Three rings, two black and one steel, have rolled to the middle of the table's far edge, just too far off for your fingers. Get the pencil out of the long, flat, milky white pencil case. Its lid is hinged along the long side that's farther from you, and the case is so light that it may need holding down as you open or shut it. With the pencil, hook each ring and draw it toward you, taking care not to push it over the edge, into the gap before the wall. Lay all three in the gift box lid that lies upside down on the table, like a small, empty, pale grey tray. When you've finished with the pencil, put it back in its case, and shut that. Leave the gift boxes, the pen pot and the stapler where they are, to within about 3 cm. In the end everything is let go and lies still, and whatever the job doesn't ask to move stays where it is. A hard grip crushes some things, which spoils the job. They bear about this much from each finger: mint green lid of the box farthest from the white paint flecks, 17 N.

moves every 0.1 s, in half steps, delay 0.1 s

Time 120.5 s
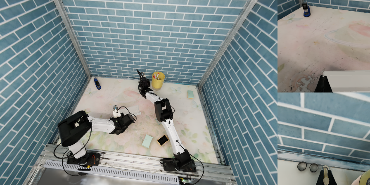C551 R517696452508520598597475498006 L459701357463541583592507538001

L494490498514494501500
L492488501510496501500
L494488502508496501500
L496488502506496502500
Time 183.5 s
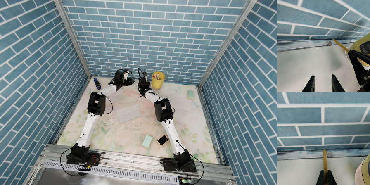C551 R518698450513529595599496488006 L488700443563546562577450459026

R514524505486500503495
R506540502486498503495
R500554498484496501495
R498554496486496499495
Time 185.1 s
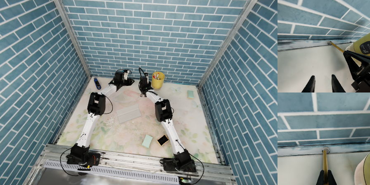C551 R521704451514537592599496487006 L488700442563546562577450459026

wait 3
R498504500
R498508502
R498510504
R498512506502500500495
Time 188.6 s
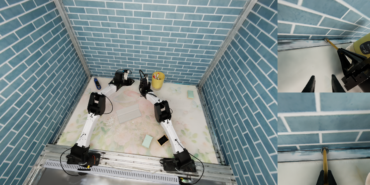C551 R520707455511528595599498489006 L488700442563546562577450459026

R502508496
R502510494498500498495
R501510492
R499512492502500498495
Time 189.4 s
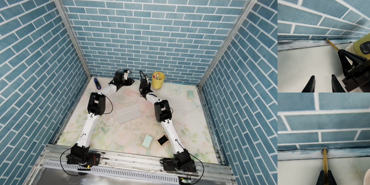C551 R520708454511527596599498489006 L488700442563546562577450459026

R498510498
R498510498
R498510498
R498510498
R500510498
R500510498
R500510498
R500510498
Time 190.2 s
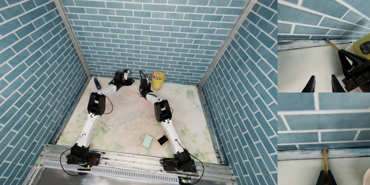C551 R520708454512526596599497489006 L488700442563546562577450459026

R502510500
R502508500
R500508500
R498508498
R500508500
R500508500
R500508500
R500508500
R500508500
R500506500
R498506500
R498506498
R500506498
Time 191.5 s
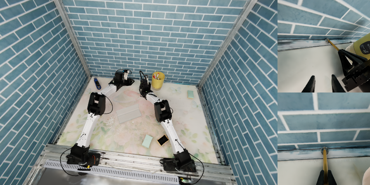C551 R521708454512526596599497488006 L488700442563546562577450459026

R500506498
R500506498
R498506496
R496506496
R496506494
R498502494
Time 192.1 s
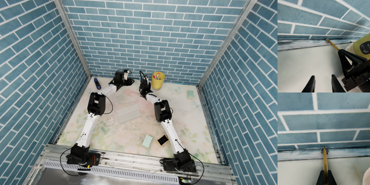C551 R521708454512526596599497488006 L488700442563546562577450459026

R498502494
R498500494494500498495
R498500494494498498495
R498500494494498498495
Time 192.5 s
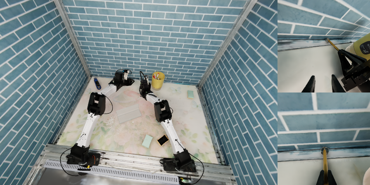C551 R521708454513524596599498488006 L488700442563546562577450459026

R498500494494500498495
R498500494494500498495
R498500494494498498495
R498500494494500498495
R498500494494500498495
R498500496
R498502496
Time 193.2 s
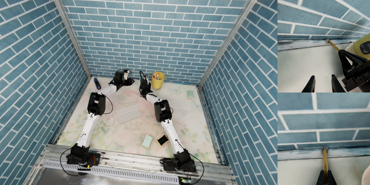C551 R521708454513526596599497488006 L488700442563546562577450459026

R498502498
hold
hold
hold
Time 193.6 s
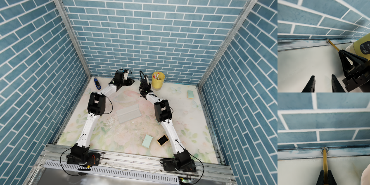C551 R521708454513527595599497488006 L488700442563546562577450459026

hold
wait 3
R498498502500498500504
R500496504
R502494506
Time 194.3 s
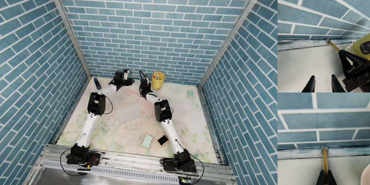C551 R521708454513527595599496488006 L488700442563546562577450459026

R505494510
R505494512
R505496516
R505496518508500503500
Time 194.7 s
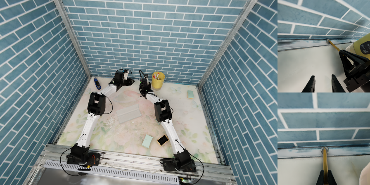C551 R521708454513530594599495488006 L488700442563546562577450459026

R506498520510500503500
R506498520512500503500
R508498519512500503500
R507498517510500503500
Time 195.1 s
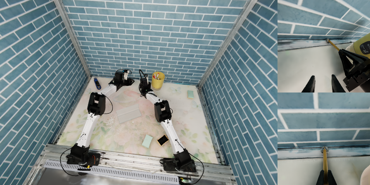C551 R521708454513531594599494488006 L488700442563546562577450459026

R507498515510500503500
R507498515510500503500
R507498515510500503500
R505498514510500503500
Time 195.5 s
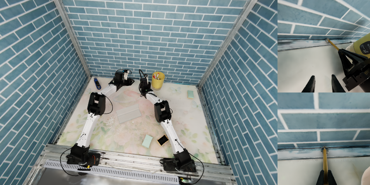C551 R521708455513530594599495488006 L488700442563546562577450459026

R503498510508498503500
R500496506506498502500
R502496504
R502496502
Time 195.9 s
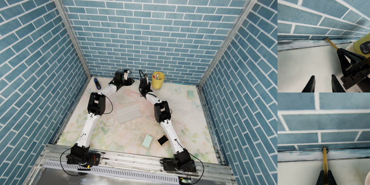C551 R520708456513528595599496488006 L488700442563546562577450459026

R502496502
R502496502
R502496502
R502496502
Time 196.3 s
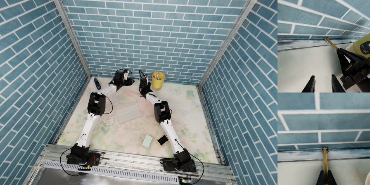C551 R520708456513527595599496488006 L488700442563546562577450459026

R502496502
R502494502
R502494502
R502492502
R502488504
R502486504502502502500
R500482502
R500478502504502502500
R500476502506502502500
R500476502506502502500
R500476502506502502500
R500476502506502502500
R500476504506502502500
R500476502506502502500
R500476502506502502500
R500476502506502502500
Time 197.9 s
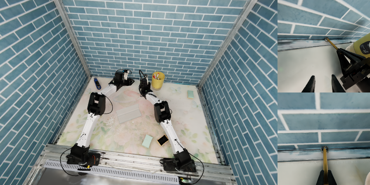C551 R520708456513528595599495488006 L488700442563546562577450459026

R502476504
R502476504
R502476504
R500476504
R500476504
R500478504
R500478504
R500478504
R500480504
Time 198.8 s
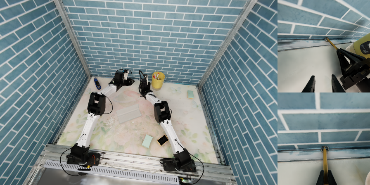C551 R520708455513527595599495488006 L488700442563546562577450459026

R500480504
R500480504
R500480504
R500480504
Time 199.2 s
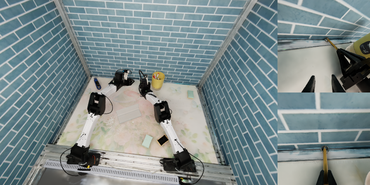C551 R520708455513528595599495488006 L488700442563546562577450459026

R500482504
R500482504
R500482502
R498482502
R498482502
R500482502
R498484502
R500484502
R500484502
R500484502
R500486504
R500490502
R500494502
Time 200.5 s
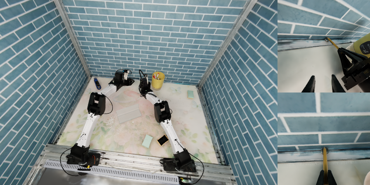C551 R520707456513527595599495488006 L488700442563546562577450459026

R500496502
R500496502
hold
hold
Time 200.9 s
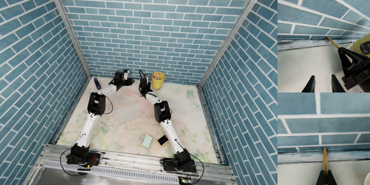C551 R520706456513526596599496488006 L488700442563546562577450459026

hold
hold
hold
R500496502502502500508
R500490504504502500500
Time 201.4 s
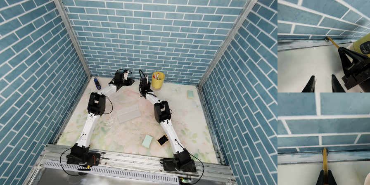C551 R520706456513526596599496488006 L488700442563546562577450459026

R500484506508502499500
R500480506512502499500
R501476508514502497500
R501472508518502499500
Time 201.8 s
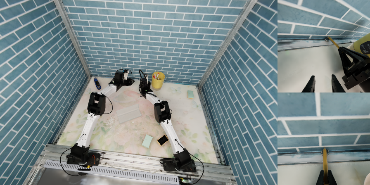C551 R520706456513526596599496488007 L488700442563546562577450459026

R501470508520502498500
R501468510520502500500
R500462504512502501500
R500456498508500503500
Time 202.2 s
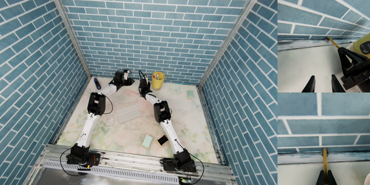C551 R520706456513523596599494488007 L488700442563546562577450459026

R499456492502502504500
R499456488496502504500
R499468486490502505500
R498494480482500503500
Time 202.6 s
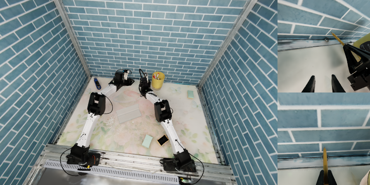C551 R520699455513521597599496487007 L488700442563546562577450459026

R498522476476500502500
R496538476472500502500
R496542480476500502500
R495534484480498502500
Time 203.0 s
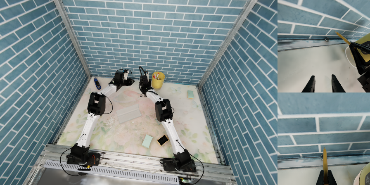C551 R520696454514525596599497487007 L488700442563546562577450459026

R493518491488498501500
R491510493492498503500
R492504495
R492502497
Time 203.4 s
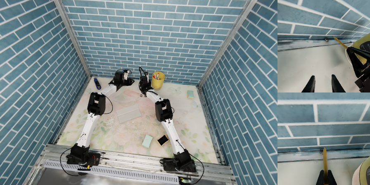C551 R521700452514532594599495487007 L488700442563546562577450459026

R492500497
R494496498
R496498500
hold
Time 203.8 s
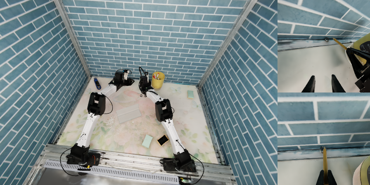C551 R520701452514534593599496487007 L488700442563546562577450459026

hold
hold
hold
hold
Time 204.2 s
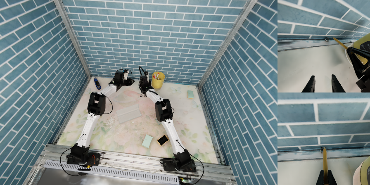C551 R520700452513533593599497487007 L488700442563546562577450459026

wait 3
R500504498495490486490
R500508496490482473494
R500510494487478469495
R499510492485476469495
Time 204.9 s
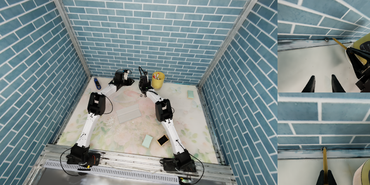C551 R519700452511534593599492491006 L488700442563546562577450459026

R503510492486478471495
R507510491486478471495
R511516491484482477495
R511522493483482483495
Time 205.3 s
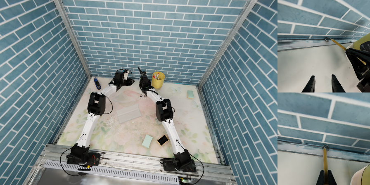C551 R518701452506537593598481501006 L488700442563546562577450459026

R509526493485488489495
R508522495489492493495
R504514498494496495495
R502512500496496496495
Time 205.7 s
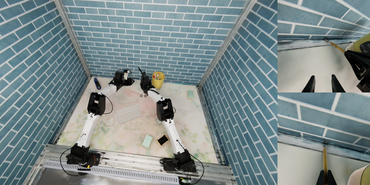C551 R520703451503543590597476508006 L488700442563546562577450459026

R502512500
R504516500498498496495
R504518500498498494495
R504518500498498494495
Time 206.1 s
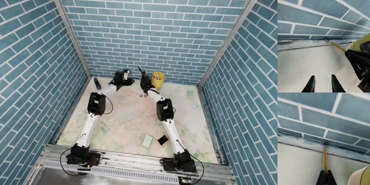C551 R519703451502543590597477509006 L488700442563546562577450459026

R506518500
R504518500
R504518500
R504518500
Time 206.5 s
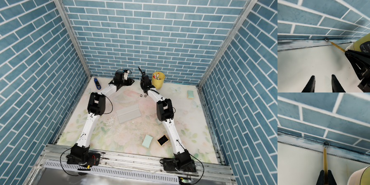C551 R519703451502543590596475510006 L488700442563546562577450459026

R504518500
R504518500
R504516498
R502516498
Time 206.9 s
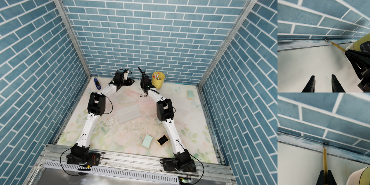C551 R520703451502543590596474510006 L488700442563546562577450459026

R500516498
R500512498
R500510500
R500510498
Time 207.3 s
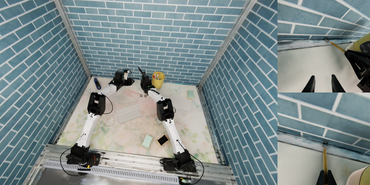C551 R520703451502543590596474510006 L488700442563546562577450459026

R500508500
R500508498
R500506500
hold
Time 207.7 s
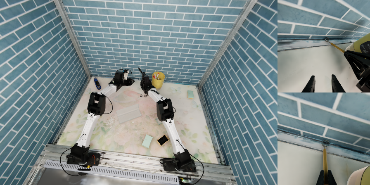C551 R520704451502543590596474510006 L488700442563546562577450459026

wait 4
R500500502
R502502502
R502502504
R504504506
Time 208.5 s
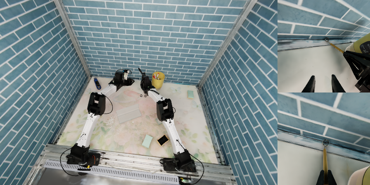C551 R520705451502543590596474510006 L488700442563546562577450459026

R503504508
R503502508
hold
hold
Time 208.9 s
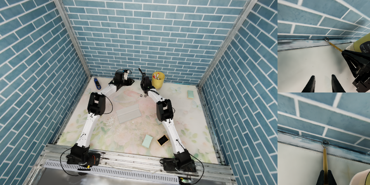C551 R520706452502543590596475510006 L488700442563546562577450459026

hold
hold
hold
R502496500
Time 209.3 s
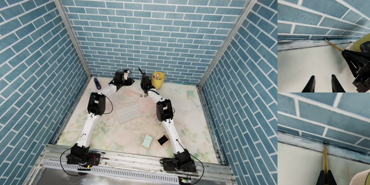C551 R520706452502543590596475510006 L488700442563546562577450459026

R500492502
R500490502
R500488502502502500495
R500488502504502502495
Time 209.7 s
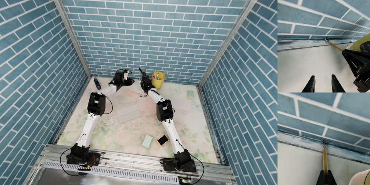C551 R520706453502544590596474510006 L488700442563546562577450459026

R498486502506502502495
R500484504508502501495
R498482506508502499495
R498482506508502499495
R498480506508504501495
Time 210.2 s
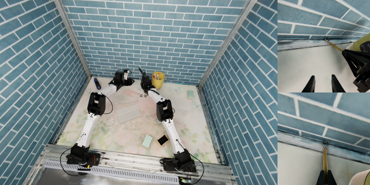C551 R520706453502544590596474510006 L488700442563546562577450459026

R500480506508504501495
R500480506508504501495
R498480506508502501495
R498482506508504501495
R498482504508502501495
R500480506508502501495
R500482506508502501495
R498482504508502501495
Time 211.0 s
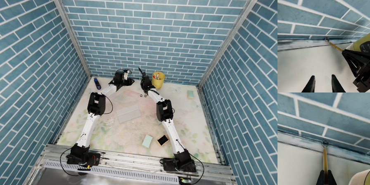C551 R520706453503544590596474510006 L488700442563546562577450459026

R500482504506502502495
R500482504506502502495
R504482506
R504482504
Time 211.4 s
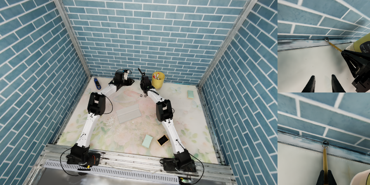C551 R520706453503543590596473509006 L488700442563546562577450459026

R504482504
R504482502
R506482498
R506482498
R506482500
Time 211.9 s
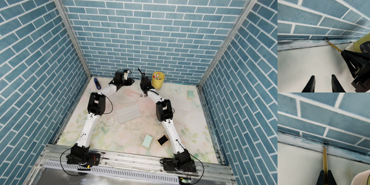C551 R520706452503542591596474509006 L488700442563546562577450459026

R506480500
R506480502
R506480502
R506482502
R506482502
R504484502
R502488502
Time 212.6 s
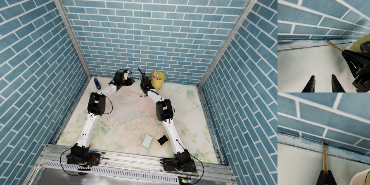C551 R520705452503541591596474509006 L488700442563546562577450459026

R502492502
hold
R489518493
R479528490494494498495
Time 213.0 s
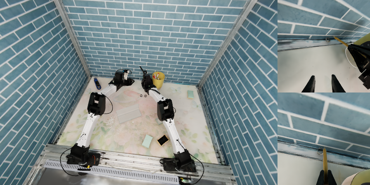C551 R523700454505538592596474505006 L488700442563546562577450459026

R483530491494494498495
R487530491494496498495
R487528491494496498495
R487526493496496498495
R488516495
